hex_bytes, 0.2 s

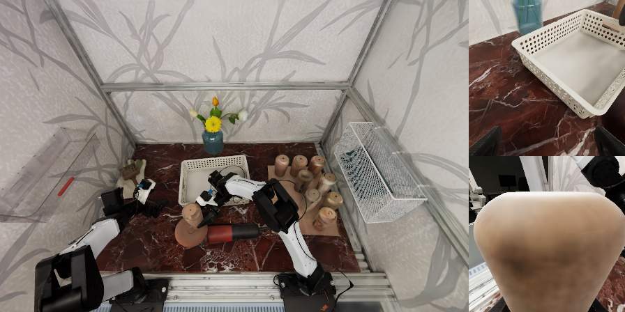R -157 727 294, -73 6 -68, -68 1 73, 57. L -334 751 408, 53 48 70, 80 -1 -59, 95. Camera 878, -1 76 65, 100 1 0

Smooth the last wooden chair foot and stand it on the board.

9AD7FE7DC7FF7C27FCD28800800800800800800000
